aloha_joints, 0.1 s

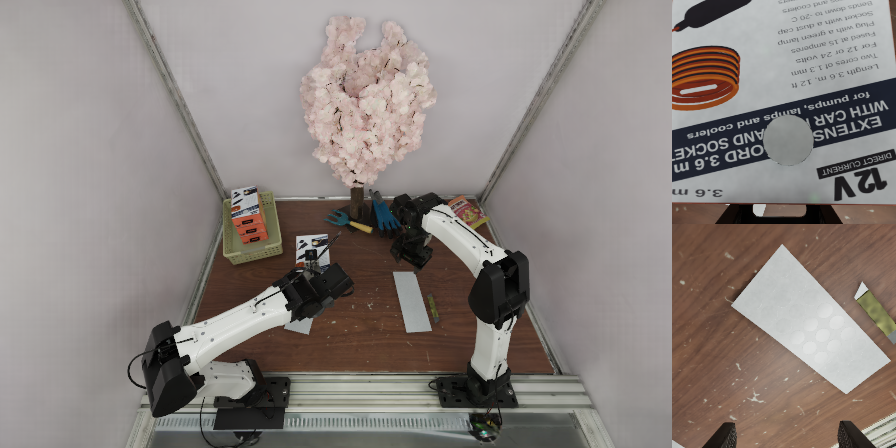R joints 26 112 105 -86 -1 68, 321 -148 151, -7 -2 -100, -67 -74 6, 59. L joints -56 74 62 -60 -31 -54, 226 136 179, 57 8 -82, 8 -100 -3, 39. Camera -120 59 887, 64 2 -77, 0 -100 -2
[-0.973, 1.289, 1.083, -1.041, -0.544, -0.944, 0.42, 0.448, 1.959, 1.830, -1.500, -0.011, 1.183, 0.64]

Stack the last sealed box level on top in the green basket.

[-0.809, 1.262, 1.121, -0.990, -0.475, -0.742, 0.39, 0.448, 1.959, 1.830, -1.500, -0.011, 1.183, 0.65]
